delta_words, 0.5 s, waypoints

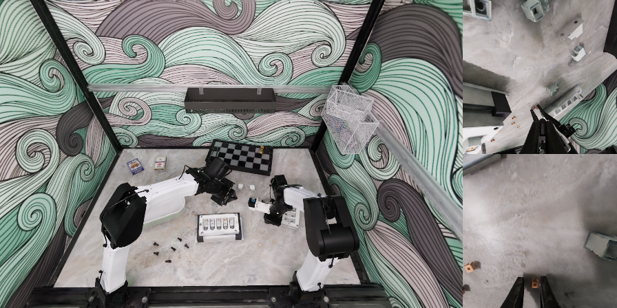R 166 838 411, -23 97 6, 35 2 94, 17. L 18 746 468, 55 81 19, 50 -50 71, 7. Camera 854, 1 72 69, 100 -1 0

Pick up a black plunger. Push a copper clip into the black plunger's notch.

R up 1 away 2 tipaway 0 close 17 L left 3 up 2 away 5 tipaway 1 ccw 1 close 7
